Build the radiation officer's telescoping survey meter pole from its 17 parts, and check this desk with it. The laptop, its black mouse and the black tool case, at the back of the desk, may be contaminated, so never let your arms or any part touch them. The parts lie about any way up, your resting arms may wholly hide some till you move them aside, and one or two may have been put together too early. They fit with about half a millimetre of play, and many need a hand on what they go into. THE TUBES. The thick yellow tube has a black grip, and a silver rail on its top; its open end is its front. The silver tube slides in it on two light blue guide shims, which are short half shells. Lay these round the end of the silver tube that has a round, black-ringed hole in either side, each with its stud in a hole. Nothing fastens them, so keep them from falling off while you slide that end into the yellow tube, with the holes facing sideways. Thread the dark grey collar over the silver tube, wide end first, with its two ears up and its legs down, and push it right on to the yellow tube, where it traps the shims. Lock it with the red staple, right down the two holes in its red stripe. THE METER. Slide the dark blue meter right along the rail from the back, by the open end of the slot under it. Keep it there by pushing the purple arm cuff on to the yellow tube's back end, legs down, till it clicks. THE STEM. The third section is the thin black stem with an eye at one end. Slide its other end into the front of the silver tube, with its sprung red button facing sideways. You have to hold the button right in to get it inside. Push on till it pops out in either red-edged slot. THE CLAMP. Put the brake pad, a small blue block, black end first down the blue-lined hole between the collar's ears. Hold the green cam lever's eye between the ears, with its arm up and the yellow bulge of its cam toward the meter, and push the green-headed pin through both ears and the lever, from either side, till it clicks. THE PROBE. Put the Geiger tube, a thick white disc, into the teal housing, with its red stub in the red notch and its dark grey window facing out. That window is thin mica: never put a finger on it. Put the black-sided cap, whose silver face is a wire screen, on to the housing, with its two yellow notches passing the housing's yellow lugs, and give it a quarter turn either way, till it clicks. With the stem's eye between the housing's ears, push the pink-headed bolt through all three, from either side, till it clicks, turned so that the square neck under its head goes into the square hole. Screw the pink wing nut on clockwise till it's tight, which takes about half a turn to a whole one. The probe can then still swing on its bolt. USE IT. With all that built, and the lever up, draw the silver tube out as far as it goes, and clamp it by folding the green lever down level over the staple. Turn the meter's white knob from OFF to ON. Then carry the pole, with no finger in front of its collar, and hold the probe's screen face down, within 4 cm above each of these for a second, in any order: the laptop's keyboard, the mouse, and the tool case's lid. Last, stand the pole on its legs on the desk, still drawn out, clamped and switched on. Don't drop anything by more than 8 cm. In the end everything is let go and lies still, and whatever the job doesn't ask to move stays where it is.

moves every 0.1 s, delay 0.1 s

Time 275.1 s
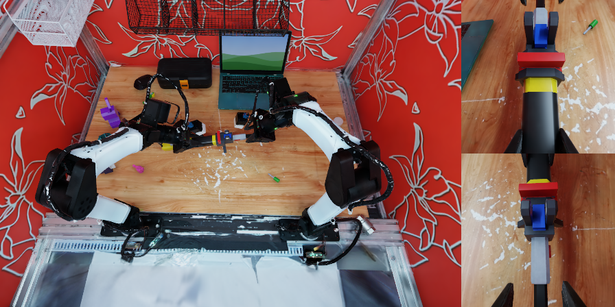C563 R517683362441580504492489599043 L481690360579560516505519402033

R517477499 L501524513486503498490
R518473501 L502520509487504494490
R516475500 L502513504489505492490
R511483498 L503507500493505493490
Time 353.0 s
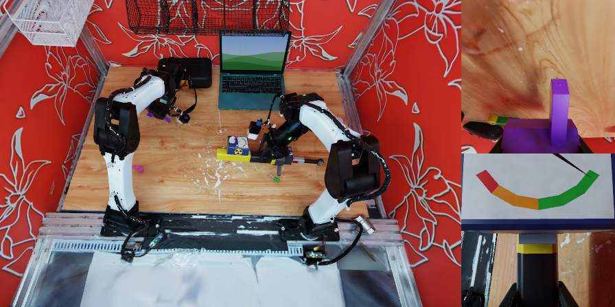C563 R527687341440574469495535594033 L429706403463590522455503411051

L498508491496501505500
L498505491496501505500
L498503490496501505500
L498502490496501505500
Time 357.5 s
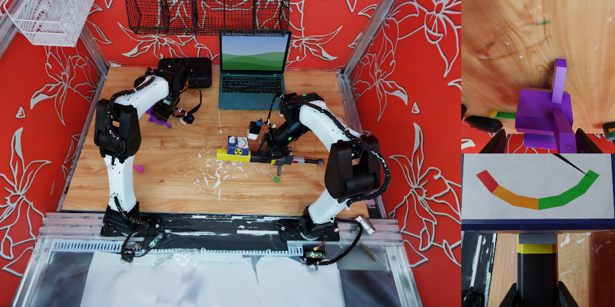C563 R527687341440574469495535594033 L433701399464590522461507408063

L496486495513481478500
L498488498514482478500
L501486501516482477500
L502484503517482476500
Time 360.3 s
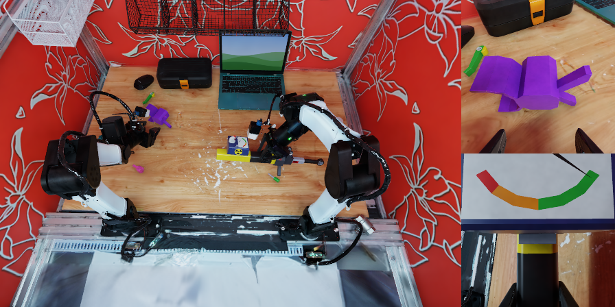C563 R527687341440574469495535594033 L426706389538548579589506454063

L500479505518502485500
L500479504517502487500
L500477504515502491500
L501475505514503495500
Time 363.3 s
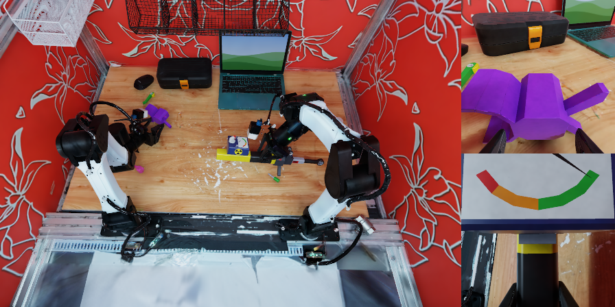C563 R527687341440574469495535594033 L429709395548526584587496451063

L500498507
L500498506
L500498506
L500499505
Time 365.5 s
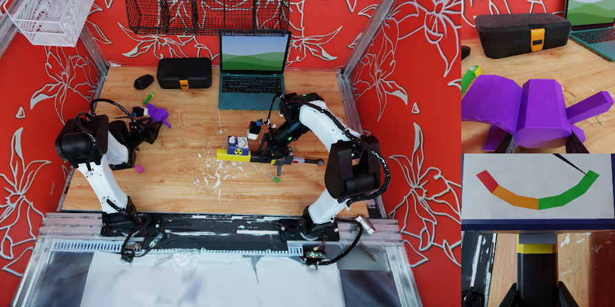C563 R527687341440574469495535594033 L429706397547526584588497452046

L523471474517515512500
L527480470517518514500
L529476470521520515500
L529467472526521516500
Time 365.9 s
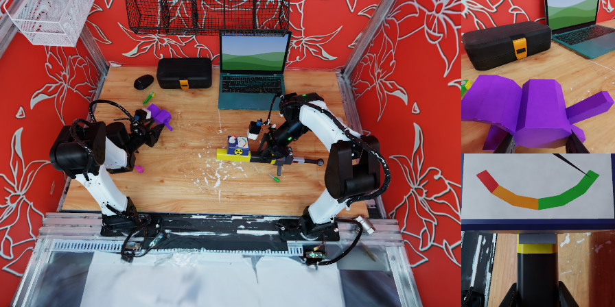C563 R527687341440574469495535594033 L434702390554525581582507443046

L529462472529522516500
L529463471529522516500
L529465470528522516500
L530468469527522516500
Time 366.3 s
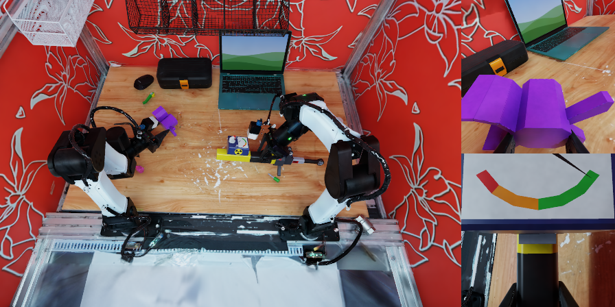C563 R527687341440574469495535594033 L442697382565518574569528433046

L529470468527522516500
L529474467525521516500
L528479466523521516500
L528482465521521515500
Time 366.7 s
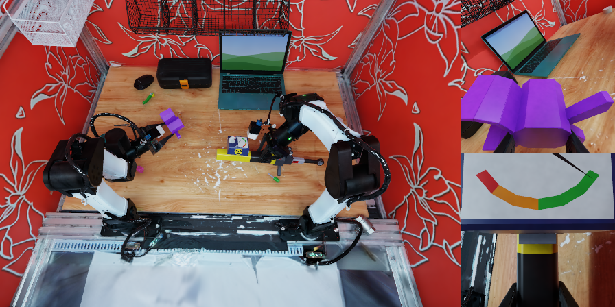C563 R527687341440574469495535594033 L450689374576512564550552431046

L527486464520521515500
L527489464519520515500
L526490463518520515500
L526491463517520514500
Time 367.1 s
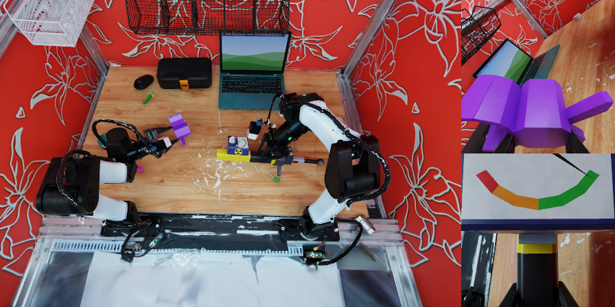C563 R527687341440574469495535594033 L458683365585512552529572437046

L524492463516520514500
L524493465516520514500
L524490467517520514500
L523488469517519513500
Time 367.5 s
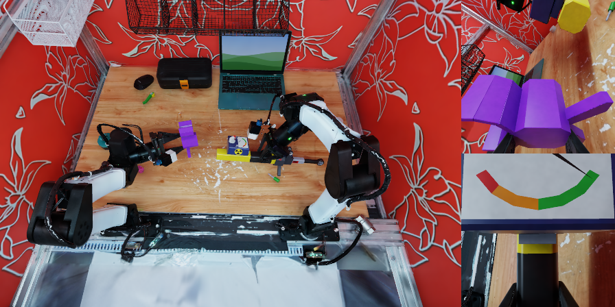C563 R527687341440574469495535594033 L466681355591517539507584447046

L516490476513515510500
L514493479510512508500
L513494482509510507500
L515492482509510506500
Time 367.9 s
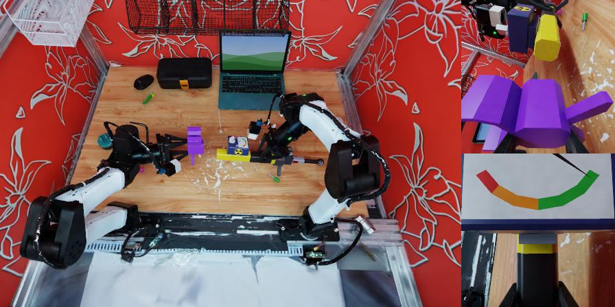C563 R527687341440574469495535594033 L471679348593522528491590457046

L512489487509508505500
L510490493508505503500
L508491497506503501500
L508492498505502500500
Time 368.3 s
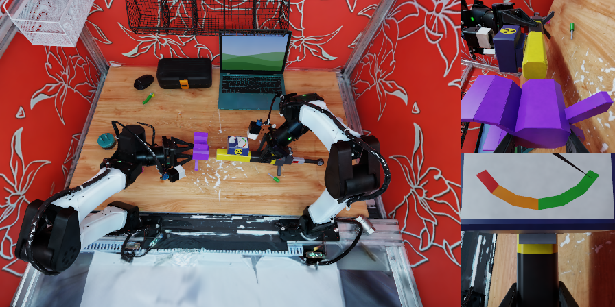C563 R527687341440574469495535594033 L476679344594526522483591463046

L509491499504501499500
L509491500504501499500
L508490501504501498500
L505490502503500498500
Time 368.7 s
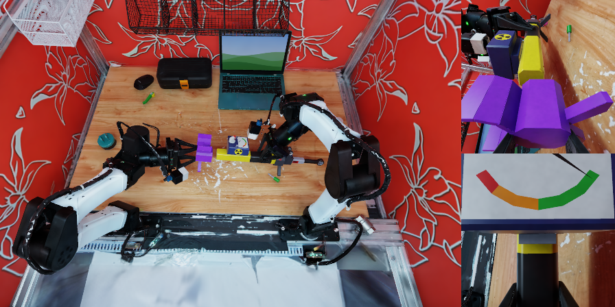C563 R527687341440574469495535594033 L478680343594527521481592464046

L503489502503500498500
L502489501503500498500
L502488501503501497500
L502488500503501497500
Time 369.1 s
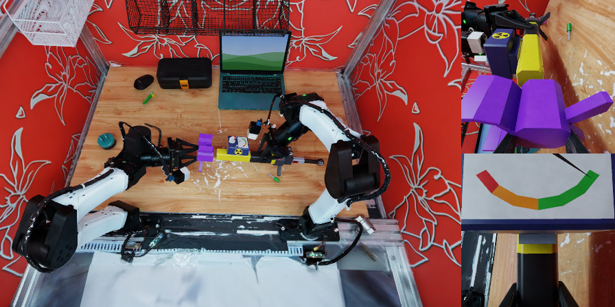C563 R527687341440574469495535594033 L479680343593528522481591464046

L501488500503501497500
L501489499503501497500
L501490499503502498500
L501492499503502498500
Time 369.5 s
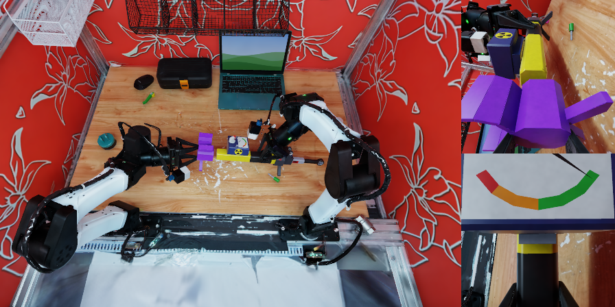C563 R527687341440574469495535594033 L479679343594527523482592465046

L501494499
L501496498
L500498499
hold
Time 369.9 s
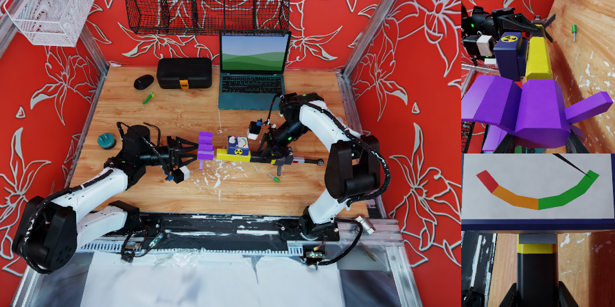C563 R527687341440574469495535594033 L479678343594525522483593467046

hold
hold
hold
hold
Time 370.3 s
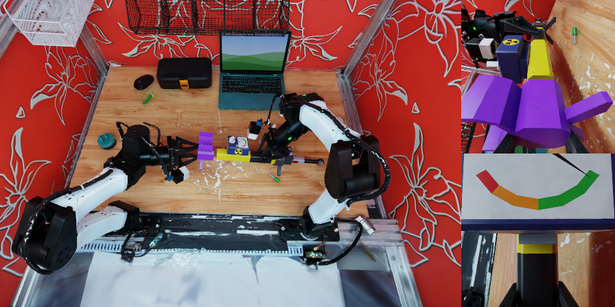C563 R527687341440574469495535594033 L480677343595524521483593467046

L502500499501499500500
L504499498502499499500
L506499498
L506502499
L503506501499497500500
L500508503498496501500
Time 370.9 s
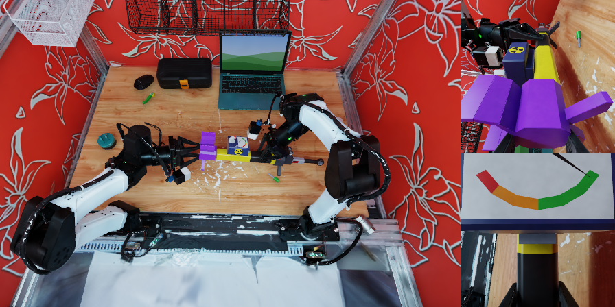C563 R527687341440574469495535594033 L482674342596522520484595471046

L498510503497496501500
L498511502496496502500
L498512502496496502500
L498512501496496502500
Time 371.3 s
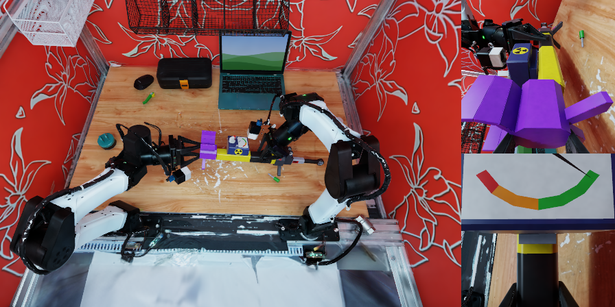C563 R527687341440574469495535594033 L482674342596521520485595473046

L498512501496497502500
L499510500497498501500
L499505500
L500502500
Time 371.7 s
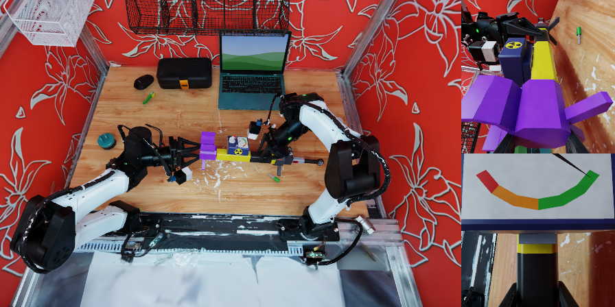C563 R527687341440574469495535594033 L481676343595523523485594469046

hold
hold
hold
hold
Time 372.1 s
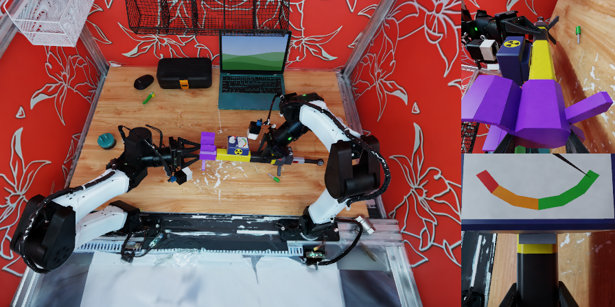C563 R527687341440574469495535594033 L481677343595523523485594469046

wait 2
L499500498499501501500
L497501497
L499501497
L502500497
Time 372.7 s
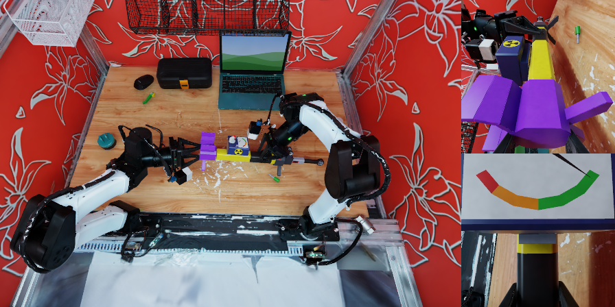C563 R527687341440574469495535594033 L481677343595523523485594468046

L502499497
L501499498
hold
hold
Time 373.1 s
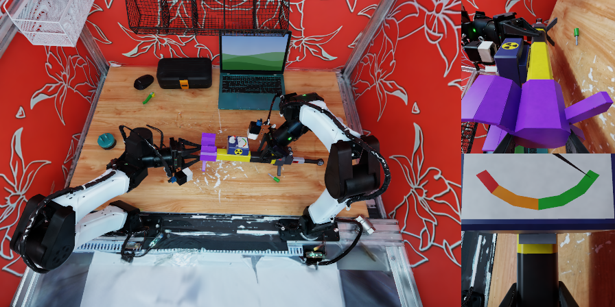C563 R527687341440574469495535594033 L482677342595523522484593468046

L497498500
L495497500502500500500
L497497500
L501497499
hold
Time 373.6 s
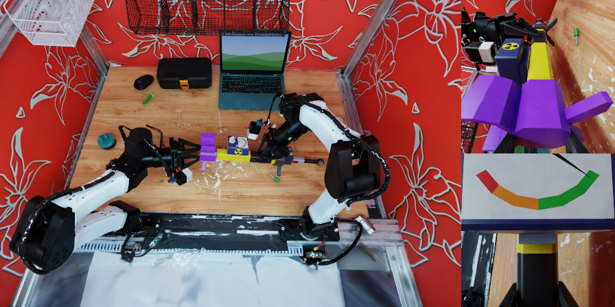C563 R527687341440574469495535594033 L482677342595523522484594468046

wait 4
L500499501
L501499501
L502499501
L502500501
L502500501
L502501501499499500500
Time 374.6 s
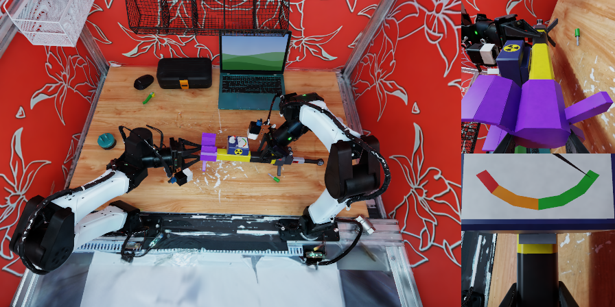C563 R527687341440574469495535594033 L482676342595523522484594470046

L502502501
L502502502
L503502502
L504502501
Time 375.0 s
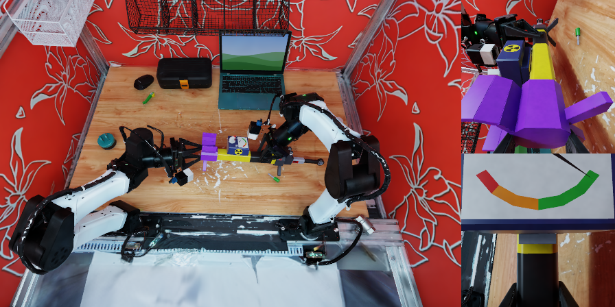C563 R527687341440574469495535594033 L482677342595523523484594470046

L504502501
L504501501
L505500501
L505500501
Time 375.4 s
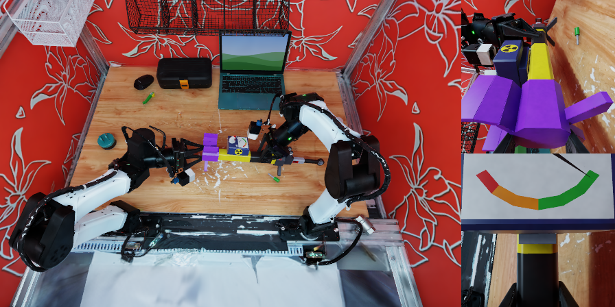C563 R527687341440574469495535594033 L484677342594524523484594470046

L505500501
L505500501
L503500501
L502500501
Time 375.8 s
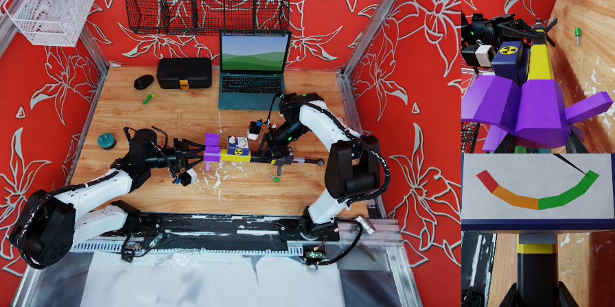C563 R527687341440574469495535594033 L485677342594524523484594470046

hold
hold
hold
hold
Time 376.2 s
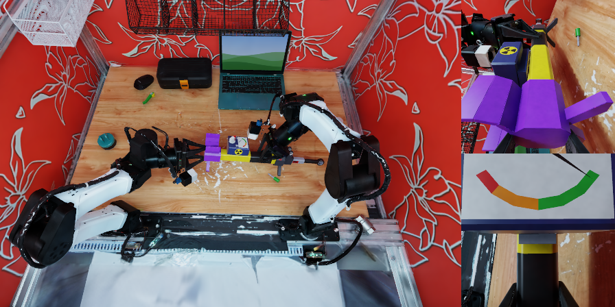C563 R527687341440574469495535594033 L485677342595523523484594470046

hold
hold
hold
R496497500500500502490 L501498498500500501500
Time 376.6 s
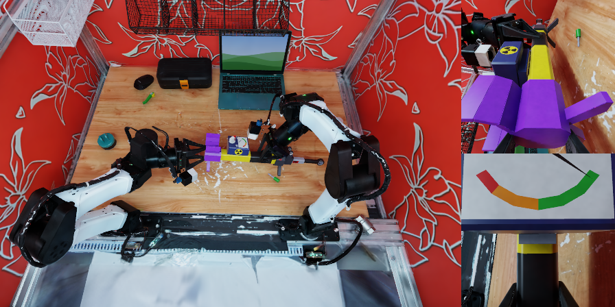C563 R527687341440574469495535594033 L485678342595523522484594469046

R492495500500500504490 L502497495501500503500
R490494500500500505490 L504497496501502503500
R490493501500501506490 L505498497500505502500
R490493502501501507490 L506499498500506500500
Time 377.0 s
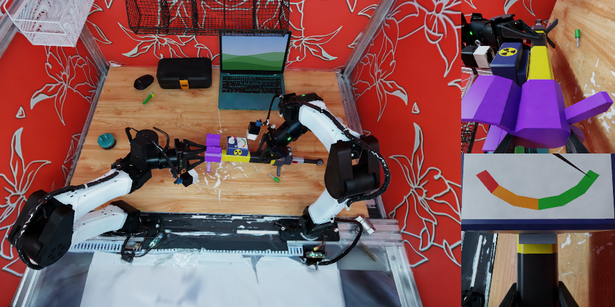C563 R527687341440574469495535594033 L486677341594524523483594469046

R488492502501501508490 L508500497501506497500
R488492501501500508490 L508499495501504497500
R489492500501500508490 L509499493501501496500
R490492499500500507490 L509499491501500499500
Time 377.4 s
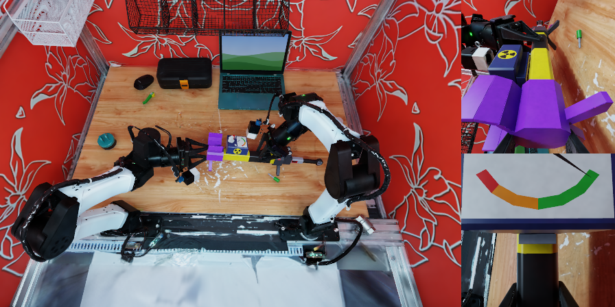C563 R526687341439574470495535594033 L487678342595523522484594469046

R491493500500500506490 L508500492501500501500
R491493500500500506490 L508500494500502503500
R491493501501500506490 L508499495500504504500
R490492501500500507490 L507499495500505503500
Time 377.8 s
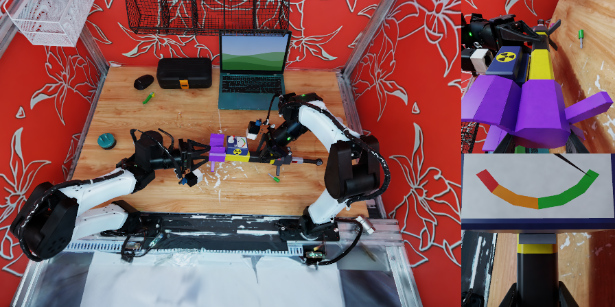C563 R526687341440574469495535594033 L489678342594523524485594469046

R490492501500500507490 L507499495500505502500
R489492500500500507490 L507500495500504500500
R489492500500501507490 L507500494500504500500
R489492500500501507490 L506500494500504500500
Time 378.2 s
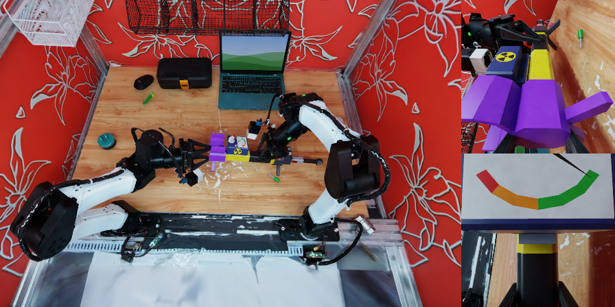C563 R527687341440574470495534594033 L489678342594524523484594469046

R488492500500500507490 L506499494500504500500
R488492500500500507490 L506500494500504500500
R488492500500500507490 L506500493500504500500
R488492500500500507490 L506500493500504500500
R488492500500500507490 L506499493500504500500
R488492499500500507490 L506499493500504500500
R488492499500500507490 L506499493500504500500
R488492499500500507490 L506499493500504500500
R488492499500500507490 L506499493500504500500
R488492499500500507490 L506500493500504500500
R488492500500500507490 L506499493500504500500
R488492499500500507490 L506499493500504500500
R491494499500500505490 L504499495500504500500
R493496499500500504490 L503499497500503500500
R495497499500500503490 L502499498
R497499499500500501490 L501499499500502500500
R499500499500500500490 L500498501500501501500
R501501499500500499490 L499498501
L499498501
L499498501
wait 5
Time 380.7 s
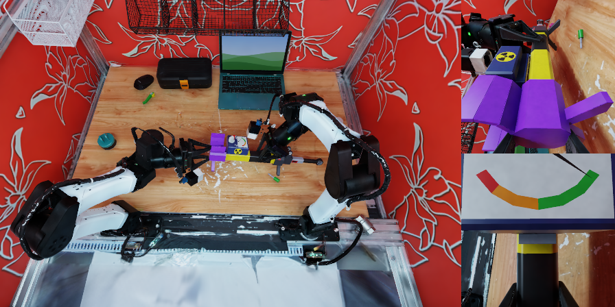C563 R527687341440574470495534594033 L489678342594524523484594469046

R501502499
R501502499
R501502499
R501501499
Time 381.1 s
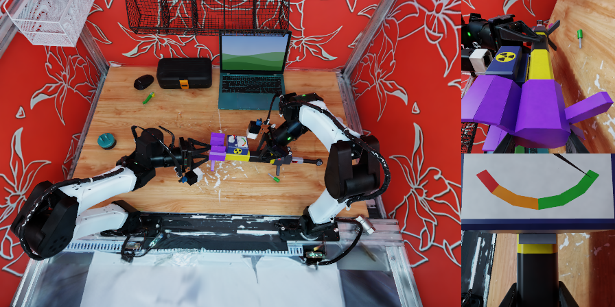C563 R526687341439573470495534594033 L489678342594524522483594469046

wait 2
R500500500
R498500500500500500490
L501499500500500499531
L501499500500500499531
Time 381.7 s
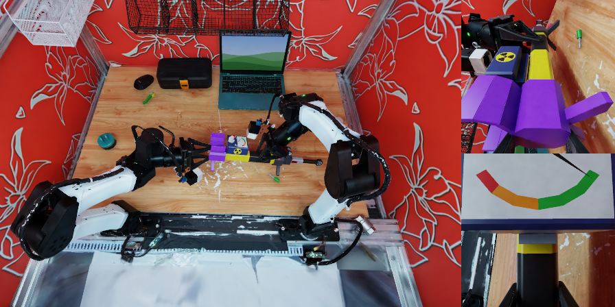C563 R526688341440574470495535594033 L489678342594525522483593469052

L500500500500499500519
R499496502500501503490 L499504500
R499496502500501503490 L499504500
R499496502500501503490 L499504500
R498496501500501503490 L489501497
R498496501500501503490 L480499495
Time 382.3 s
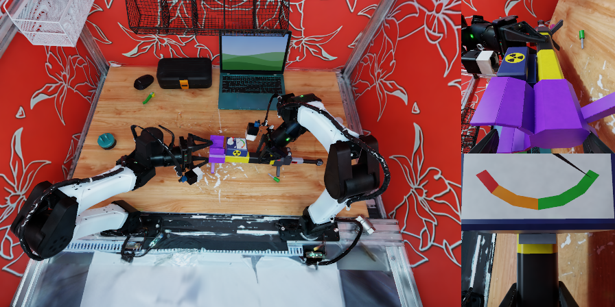C563 R526688341442575469495535594033 L489676342595524522483594470076

R498496501500501503490 L472498492
R500498501 L469502490497501502500
R500500504501508499490 L479511489494502503500
R498502507501516497490 L490519488492504504500
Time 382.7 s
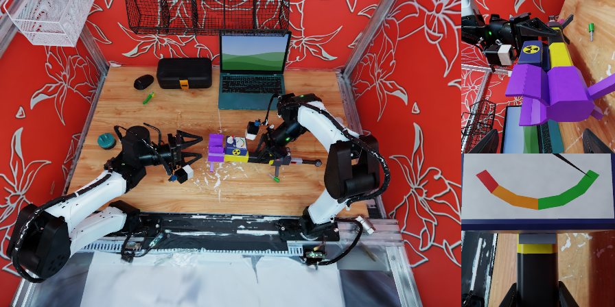C563 R526688341439573469495535593033 L481670343594519527487596475076

R497502510501523495490 L498521490491504504500
R495501515502527494490 L498519493492502503500
R494502519502528494490 L498517495493501503500
R493504522503529494490 L498516496494501503500
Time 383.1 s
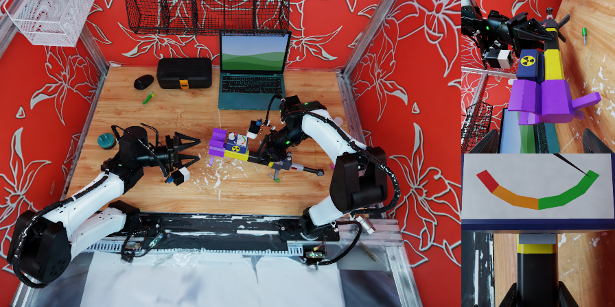C563 R526688341438576481516537591033 L480671341595521524485595473076

R492504523504529494490 L498515497495501502500
R492503526505530493490 L498512498496500502500
R492501530507530493490 L499506499
R492499534509531494490
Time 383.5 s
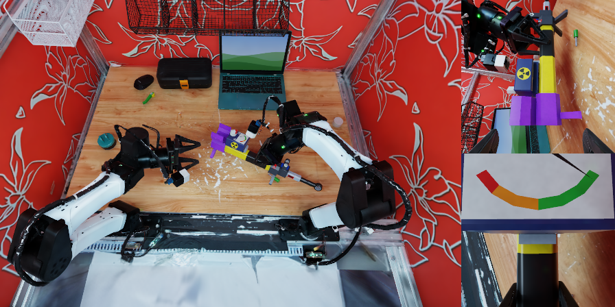C563 R526691340441580492543540581033 L480675340594525522483593469076

R492498536511531494490
R493497538512532494490
R492494540514532494490
R492492543515533494490
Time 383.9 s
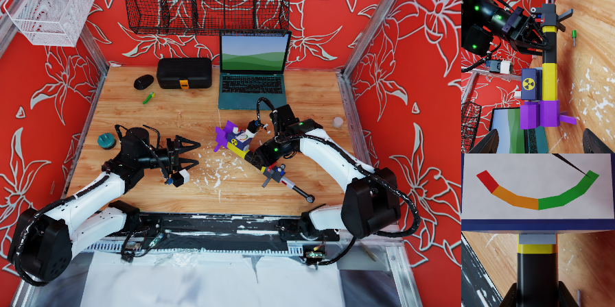C563 R525694340449586502565537566033 L480675340594525522482593468076

R493491545517534494490
R493489547518534494490
R493488549519535494490
R493486550520535494490
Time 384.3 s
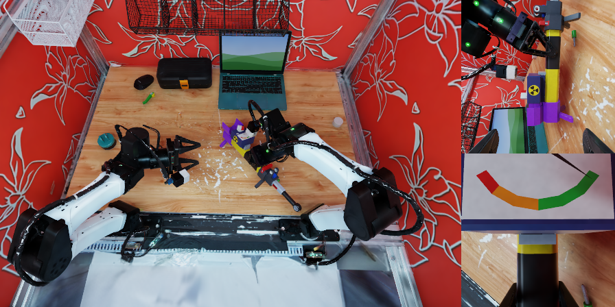C563 R524696341461591511583530546033 L480675340594525522482593468076

R493486552520536494490
R492485555521536494490
R495485555520538493490
R498486553520539492490
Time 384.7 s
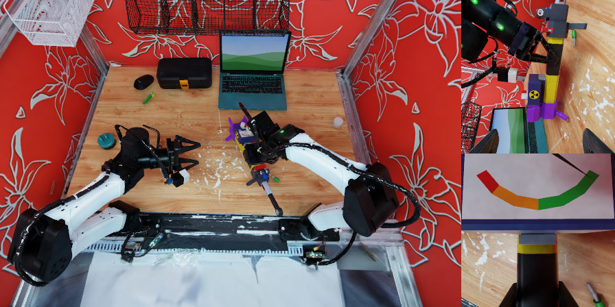C563 R521697343472594520594523526033 L480675340594525522482593468076

R500487550519539491490
R502488547518539490490
R504489544518539489490
R506489542518539488490
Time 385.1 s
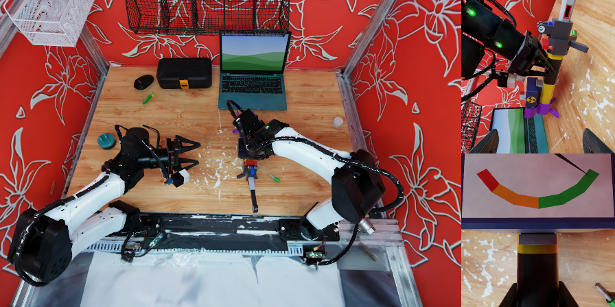C563 R518697349485595527599515499033 L480675340594525522482593468076

R508490540518538487490
R510490539518538486490
R511492537518538485490
R513494535518537484490
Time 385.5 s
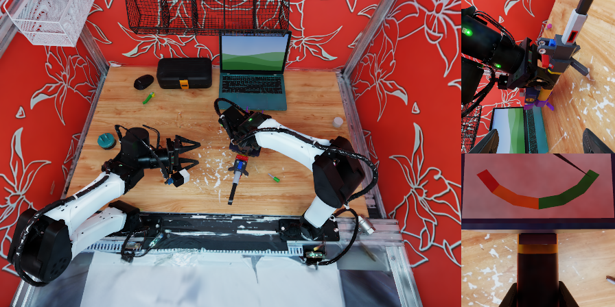C563 R516698353501596528595507471033 L480675340594525522482593468076

R514498531518529485490
R516500526517520487490
R517501523517513488490
R516502521515510488490
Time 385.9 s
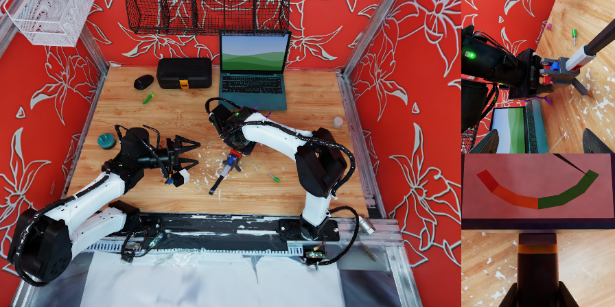C563 R514699356512595528587504451033 L480675340594525522482593468076

R515504521515508487490
R515507521514508487490
R514509520514507488490
R514507519513506488490
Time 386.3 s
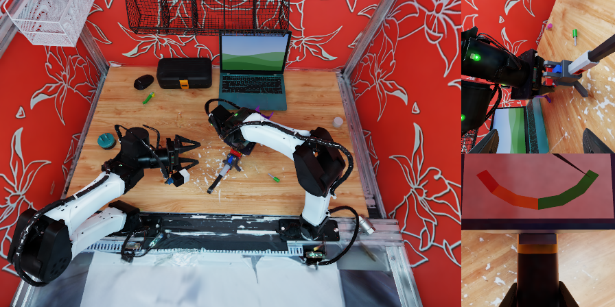C563 R515700357514594530585504447033 L480675340594525522483593469076

R513506518512505489490
R513506517512505489490
R513506517512504489490
R513506517512504489490
R514506517512504489490
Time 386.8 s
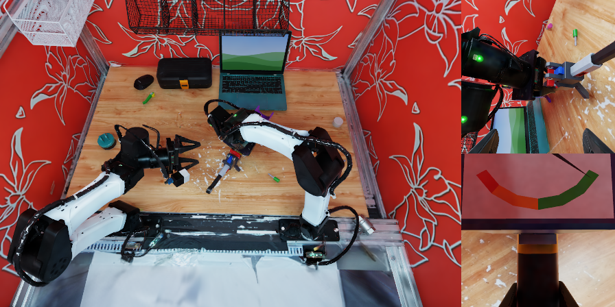C563 R515701357515594531584504447033 L480675340594525522483593469076

R513504516511504489490
R512500513509503491490
R511497510507502492490
R509495507505501494490
